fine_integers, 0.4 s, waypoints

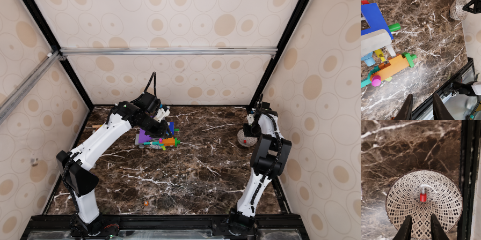R 436 -456 90, 24 -2 -97, -7 -100 0, 27. L 320 -6 256, 9 -57 -82, -34 -79 51, 27. Camera -109 -58 888, 64 -1 -77, 0 -100 1
43580,-45602,8991,31046,-1118,3736,2673,32042,-648,25563,25134,-4046,2537,2663

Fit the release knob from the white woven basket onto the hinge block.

43334,-45837,7176,31158,-1321,3165,2736,32026,-654,25570,25127,-4053,2527,2668
